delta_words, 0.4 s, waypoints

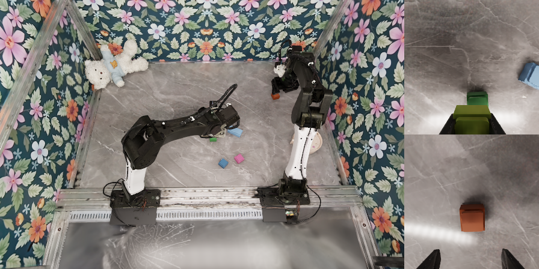R 375 890 692, -4 99 14, 98 1 21, 60. L 39 879 473, 0 90 45, 100 2 -3, 31. Camera 959, 0 89 46, 100 0 0

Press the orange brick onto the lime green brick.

R right 3 down 10 away 16 tipaway 4 ccw 4 open 1 L left 3 down 22 away 1 tipaway 1 ccw 3 close 31
